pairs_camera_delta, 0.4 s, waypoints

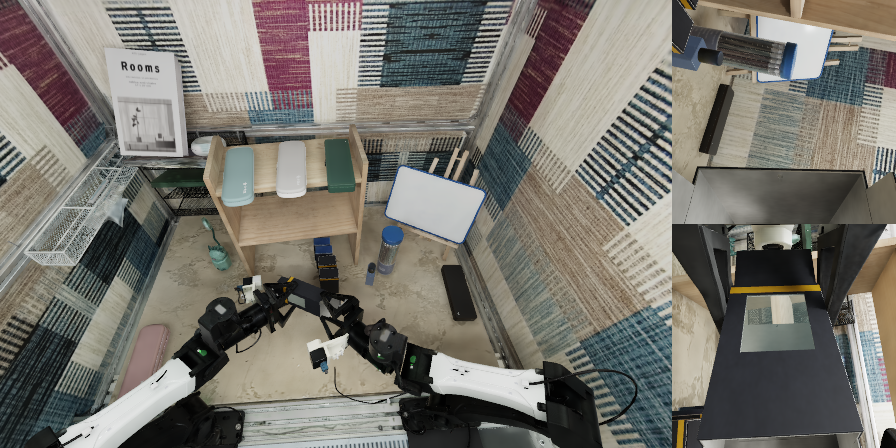R -26 205 688, -74 -44 50, 4 -77 -63, 92. L -107 177 715, 77 -39 51, 2 -79 -62, 61. Camera 900, 0 -64 -77

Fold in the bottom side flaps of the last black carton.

R: position x=+12 y=+2 z=-6 rotation rx=+0.7 ry=-1.1 rz=+1.0 grip=+1 | L: position x=+0 y=+1 z=+0 rotation rx=-0.1 ry=+0.0 rz=+0.0 grip=-3
